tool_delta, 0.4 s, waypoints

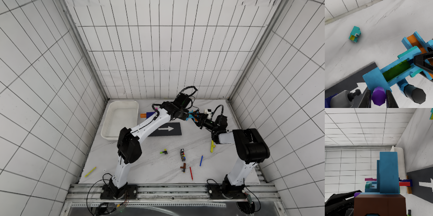R 207 715 536, -81 4 59, 2 100 -4, 29. L 121 665 523, 30 77 57, 89 -1 -45, 15. Camera 893, 0 76 65, 100 0 0

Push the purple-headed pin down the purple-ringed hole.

R500498500501500500471 L511501487500500500485
